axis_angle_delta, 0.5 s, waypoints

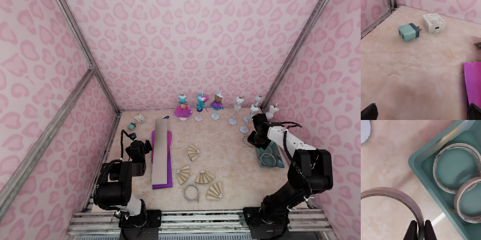R 347 -346 92, 22 -22 -95, -70 -72 1, 7. L 385 358 74, 84 26 -47, 34 -94 8, 93. Camera -105 90 878, 64 1 -77, -2 -100 -2

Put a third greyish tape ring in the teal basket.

right position: -2.5 -8.5 0.5; rotation: -0.05 -0.01 -1.00 12.3; gripper: 0.0
left rotation: 0.89 -0.41 -0.19 0.1
